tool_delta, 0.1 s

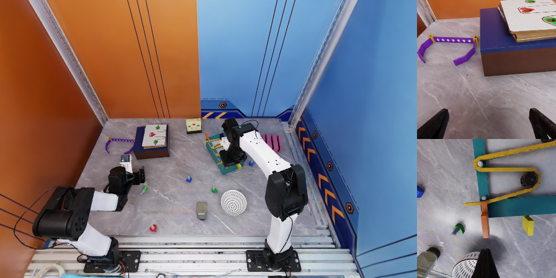R 92 739 488, -12 99 12, 93 7 36, 0. L -369 821 513, -8 44 89, 100 7 6, 92. Camera 879, 0 76 65, 100 0 0

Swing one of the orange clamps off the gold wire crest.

R516517499492510498500 L500500500
